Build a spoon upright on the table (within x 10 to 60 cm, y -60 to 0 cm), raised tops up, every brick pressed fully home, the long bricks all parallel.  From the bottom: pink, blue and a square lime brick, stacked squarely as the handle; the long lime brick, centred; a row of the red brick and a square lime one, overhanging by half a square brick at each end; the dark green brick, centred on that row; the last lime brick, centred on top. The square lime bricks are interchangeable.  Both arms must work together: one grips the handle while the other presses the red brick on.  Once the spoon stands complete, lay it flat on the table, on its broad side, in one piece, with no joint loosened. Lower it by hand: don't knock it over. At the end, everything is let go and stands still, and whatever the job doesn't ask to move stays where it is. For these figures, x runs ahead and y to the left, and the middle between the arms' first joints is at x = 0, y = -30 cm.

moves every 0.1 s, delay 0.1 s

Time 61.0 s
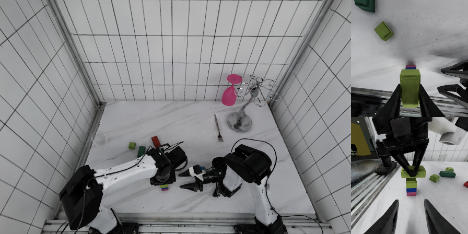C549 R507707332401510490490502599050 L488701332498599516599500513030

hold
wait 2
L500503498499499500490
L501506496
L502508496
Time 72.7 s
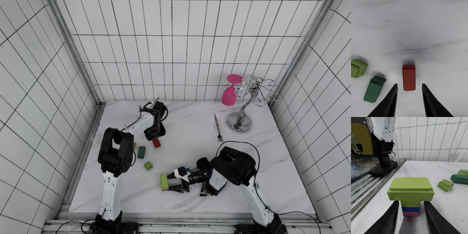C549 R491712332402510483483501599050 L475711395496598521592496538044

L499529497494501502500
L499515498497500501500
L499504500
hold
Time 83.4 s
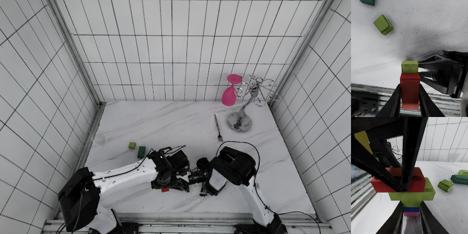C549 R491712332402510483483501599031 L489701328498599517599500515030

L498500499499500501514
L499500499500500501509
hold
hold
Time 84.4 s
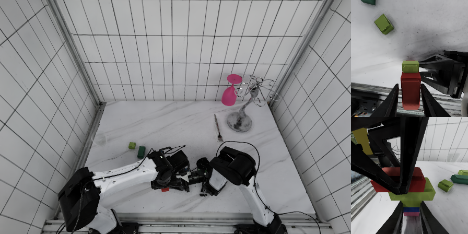C549 R491712332402510483483501599031 L489700328497599516599500516040

L501447501
L485459514501495500500
L468474526501490500500
L454496541502481499508
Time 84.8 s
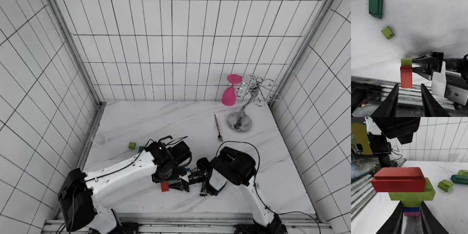C549 R491712332402510483483501599031 L490688332498598517598498518040

L452508549504476497508
L459524548506475495506
L466537548508474494500
L477543543509476494500
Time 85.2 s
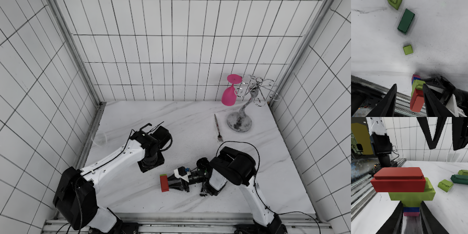C549 R491712332402510483483501599031 L474692345494598517589498546048

L485544540510476494500
L494534533510484494500
L497525529509490495500
L500512522508495496500
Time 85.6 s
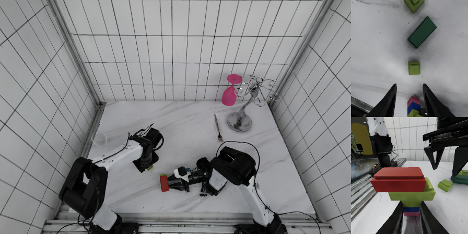C549 R491712332402510483483501599031 L467707353492598518577494564048

L501504516506498497500
L502499511505499498500
L501499508503499499500
L500499505
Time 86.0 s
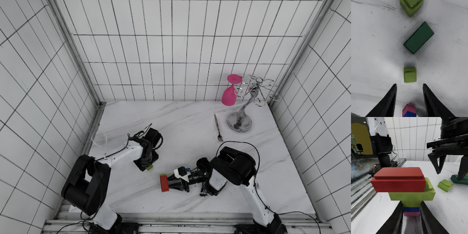C549 R491712332402510483483501599031 L467710357494597521575490565048

L499499504
L499499504
L499499503
L499499502
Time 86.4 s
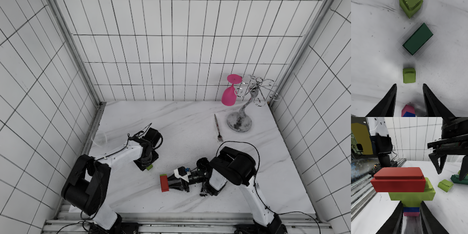C549 R491712332402510483483501599031 L467710357494597522574489566048

hold
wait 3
L500513501496500502500
L501527502492500504500
L501530502491500505500
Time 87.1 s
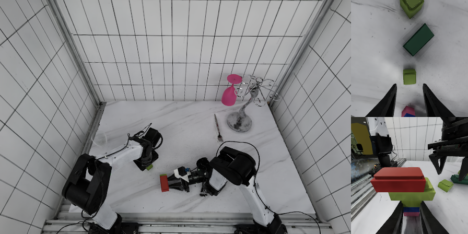C549 R491712332402510483483501599031 L467712357493598520574492566048

L502523503493500503500
L502508504
L503501505500500500500
L502498504
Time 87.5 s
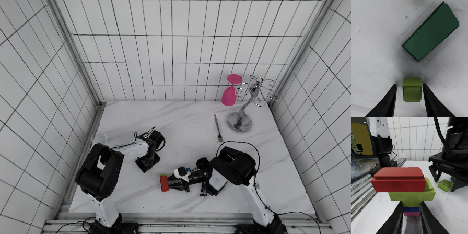C549 R491712332402510483483501599031 L467720357489599512575500567048

L502498503
L502498502
L502498502
L501499501
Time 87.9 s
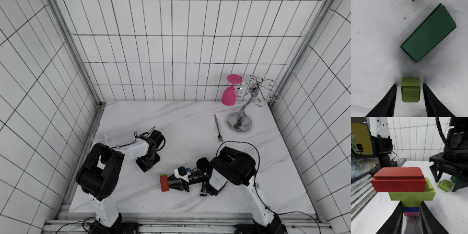C549 R491712332402510483483501599031 L467720358489599512575500567048

L501499501
hold
hold
L500500499499500500460
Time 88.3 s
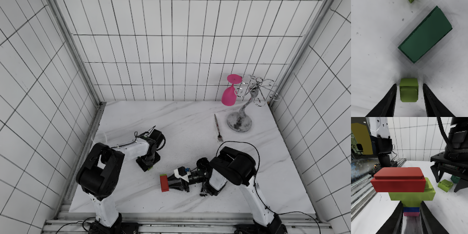C549 R491712332402510483483501599031 L467720358489599513575500567048

L500500498499501500460
L500500498499501500470
L500500498499501500470
L500500498499500500470
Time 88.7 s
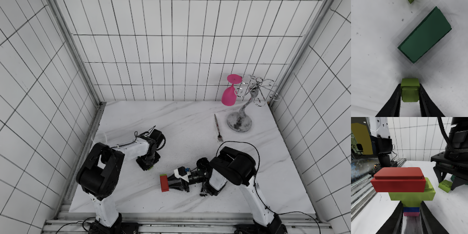C549 R491712332402510483483501599031 L467720359489599513574500567030

L500490499
L500480499
L500467500
L500458499
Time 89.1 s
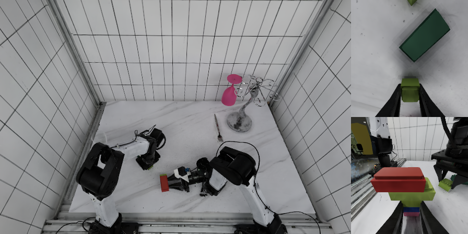C549 R491712332402510483483501599031 L467718358488599511574501567030

L504445496501508499490
L507437492501516499490
L518432484500529500490
L528432476499539500490
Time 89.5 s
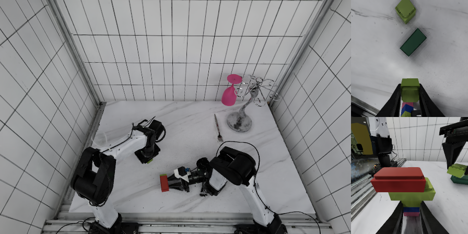C549 R491712332402510483483501599031 L469702360490598514579499562030

L537450464498543501490
L539469456497542501490
L530492456496529501490
L523504463497517499490
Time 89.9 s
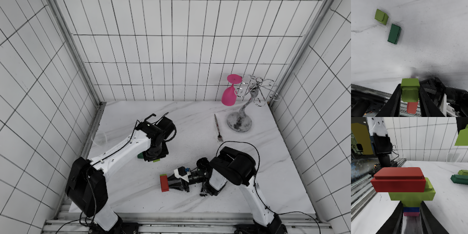C549 R491712332402510483483501599031 L481687351495598518597500526030

L513513474498507498490
L508517482499502498490
L509514490501500496490
L510512494503499495490
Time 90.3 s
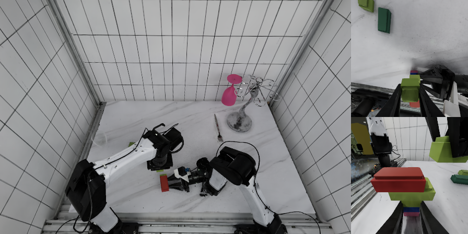C549 R491712332402510483483501599031 L484692343493599514599505515030

L510510496503500495490
L509509496503500495490
L508504499503499495490
L507500499503499495490
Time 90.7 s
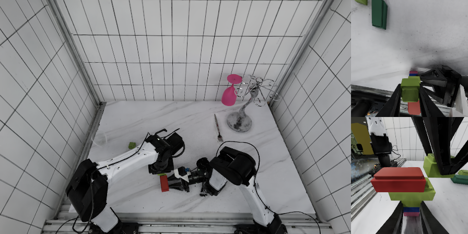C549 R491712332402510483483501599031 L485696341493599514599505515030

L506498500503499495490
L504498499502500496490
L504498499502500496490
L503497498502500496490
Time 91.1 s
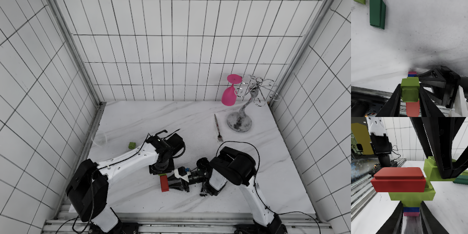C549 R491712332402510483483501599031 L486697341494599515599503515030

L503497498501500496490
L503497499
L503499500
hold
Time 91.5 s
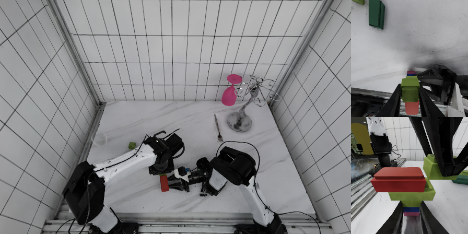C549 R491712332402510483483501599031 L487696341497599517599500515030

hold
hold
hold
hold
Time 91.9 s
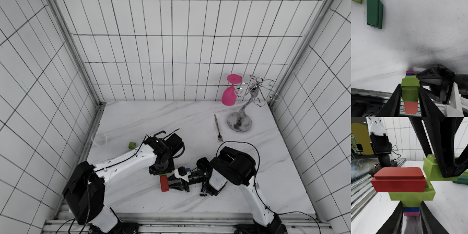C549 R491712332402510483483501599031 L487696341498599516599499515030

L498501501
L498501502
L499504500
L501507499
L501509498
L502509498
L501508499
L502506499
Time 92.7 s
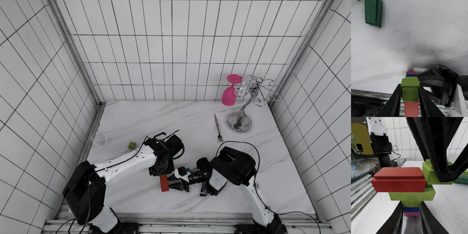C549 R491712332402510483483501599031 L487698340498599516599499516030

L501504499
L501503499
L500503499
L500503499
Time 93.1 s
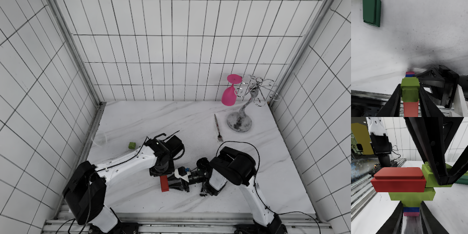C549 R491712332402510483483501599031 L487699340499599516599499516030

L500503500
L500503500
L500503500
L500502500
L500502500
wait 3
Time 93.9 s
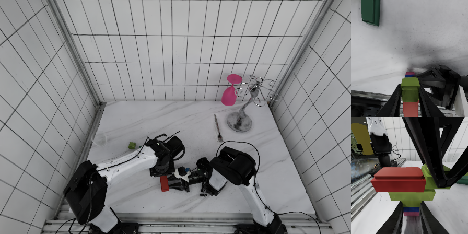C549 R491712332402510483483501599031 L487699340498599516599499515030

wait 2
L499501500
L499502500500500501490
L499502500
L499503500
L499505500
L499507500
L499510500
L498513499
L498512498
L499508499
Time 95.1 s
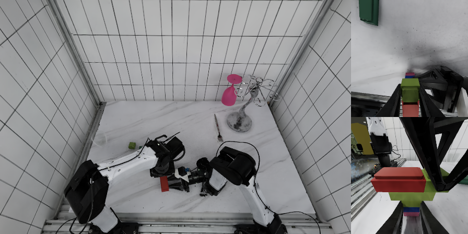C549 R491712332402510483483501599031 L488701340498599516599499516030

L497509498
L498509498
L498509498
L498509498
L498509498
L498508498
L497508498
L498508498
L498509498
L498509498
L497509498
L497504498500500501506
L498500498
L497500498500500501514
L498500499500500501509
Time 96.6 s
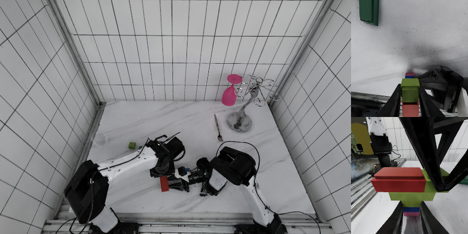C549 R491712332402510483483501599031 L488701340498599516599500516032

L498500500500500501505
L499499500
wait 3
L498485500
L499471500
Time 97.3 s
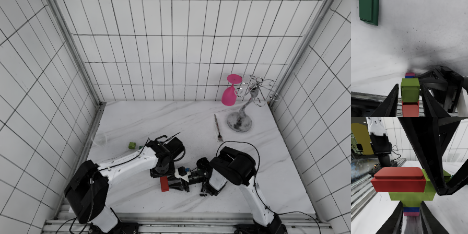C549 R491712332402510483483501599031 L487701340498599516599500515040

L500456501
L499449500
L483460512501501500500
L468474524500502501500
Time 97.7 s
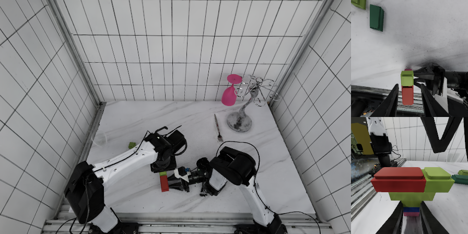C549 R491712332402510483483501599031 L489689342499598517599499515040

L454490538501506501506
L452498547503511500506
L458510550505516499507
L464520553506519498500
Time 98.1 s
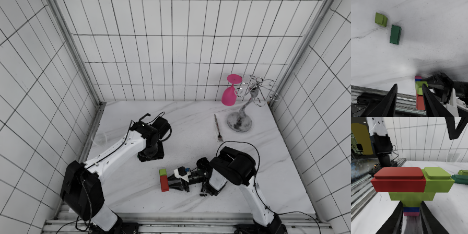C549 R491712332402510483483501599031 L474687353496598517599501517046

L468535552506520498500
L471543551506520497500
L479543545507519497500
L486539542509517496500
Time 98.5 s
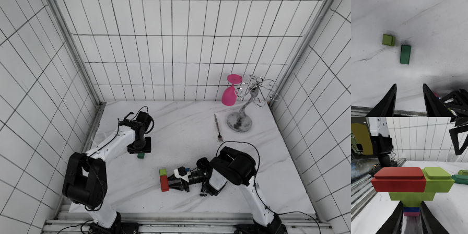C549 R491712332402510483483501599031 L460699367497598518600502506048

L494530534509514496500
L497523529508510496500
L501511521507507496500
L503504515506505496500
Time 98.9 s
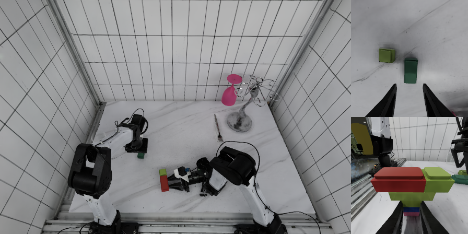C549 R491712332402510483483501599031 L456709374499598521600501496048

L503500510505504497500
L503499507503503497500
L502500506503502497500
L502500505502502497500
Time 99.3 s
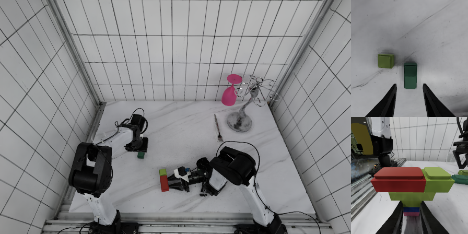C549 R491712332402510483483501599031 L456710376501597524600501494048

L501500504502501498500
L501500503
hold
hold
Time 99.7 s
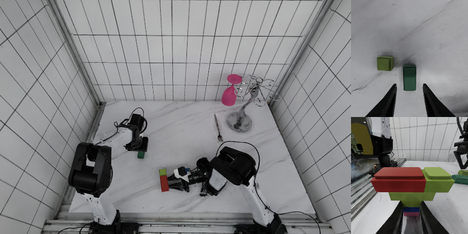C549 R491712332402510483483501599031 L457710378503597525600499493048

hold
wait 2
L499513498496500501500
L498526497492500502500
L498531497491500502500
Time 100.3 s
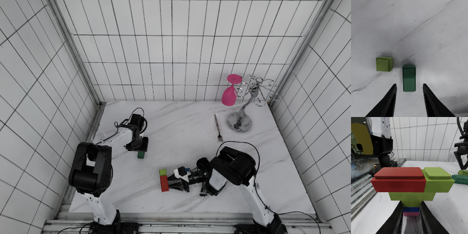C549 R491712332402510483483501599031 L457712377503597524600499492048

L498526499492500501500
L499511503497500501500
L500501506
L502496508
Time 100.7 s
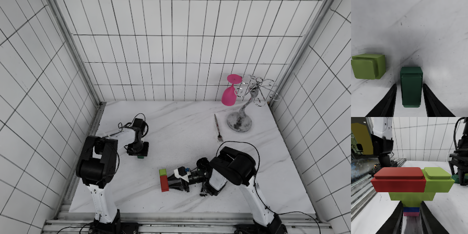C549 R491712332402510483483501599031 L456721375501599514600500493048

L502495508
L502496507
L502496507
L502496506
L501496505
